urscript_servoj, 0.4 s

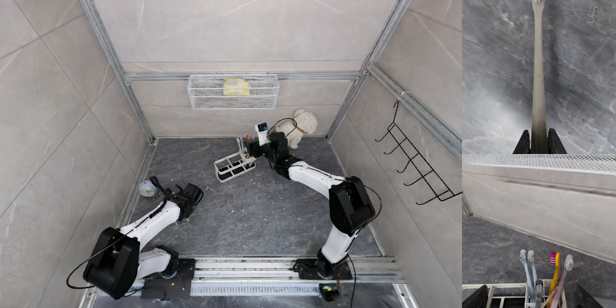R joints 28 102 72 14 -3 4, 487 -42 244, 83 49 -28, 49 -87 -7, 74. L joints -22 69 33 -43 -24 -66, 216 289 55, 31 31 -90, 72 -69 1, 13. Camera -135 56 877, 65 1 -76, 0 -100 -1
servoj([0.4859, 1.7878, 1.2532, 0.2498, -0.0518, 0.0620]) # right
rq_move(56) # right
servoj([-0.3901, 1.2073, 0.5731, -0.7502, -0.4214, -1.1569]) # left
rq_move(221) # left

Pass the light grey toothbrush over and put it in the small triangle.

servoj([0.5317, 1.7095, 1.2601, 0.0896, 0.0345, 0.0681]) # right
rq_move(53) # right
servoj([-0.6681, 1.2481, 0.6896, -0.8389, -0.5686, -1.3967]) # left
rq_move(255) # left
